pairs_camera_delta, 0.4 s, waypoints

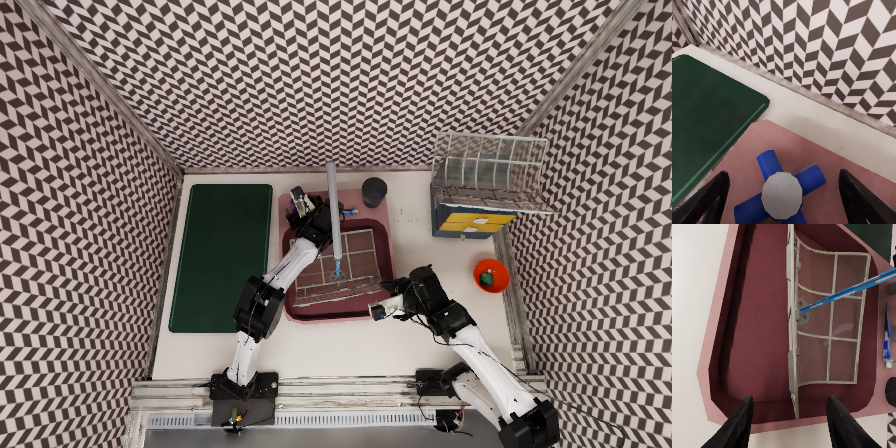R 139 198 989, -58 -2 81, -19 -97 -16, 50. L -121 -64 1129, -49 -53 70, 83 -53 18, 78. Camera 1150, 0 -35 -94

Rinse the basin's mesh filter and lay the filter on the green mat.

R: position x=+0 y=+0 z=+0 rotation rx=+0.1 ry=-0.1 rz=+0.0 grip=+1 | L: position x=-2 y=-11 z=-29 rotation rx=+2.8 ry=+1.0 rz=-0.4 grip=-1
